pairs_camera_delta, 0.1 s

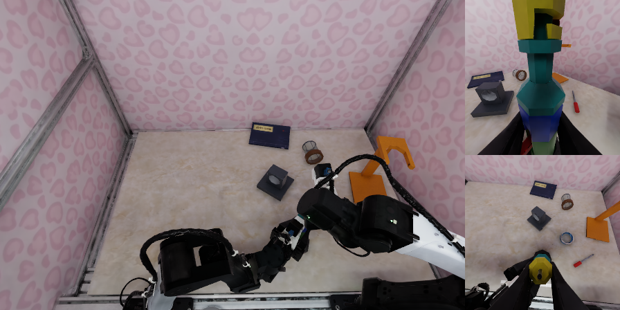R 211 127 653, -6 -9 99, 99 -9 5, 27. L 210 212 758, 68 -55 49, 73 51 -45, 44. Camera 871, 0 -63 -78

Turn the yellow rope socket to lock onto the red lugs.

R: position x=+3 y=+1 z=+1 rotation rx=+0.3 ry=+6.5 rz=+8.7 grip=-27 | L: position x=+0 y=+0 z=+1 rotation rx=-0.4 ry=-2.6 rz=-1.7 grip=-44
